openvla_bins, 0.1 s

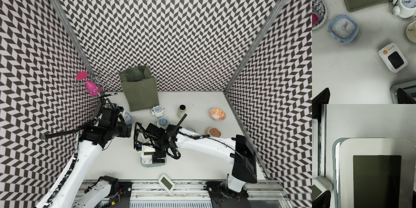R -12 268 654, -31 63 72, -12 -77 62, 92. L -183 135 655, 9 12 99, 99 8 -10, 84. Camera 794, -1 -63 -78

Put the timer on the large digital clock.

131 121 122 129 129 131 255 137 131 135 121 121 118 227
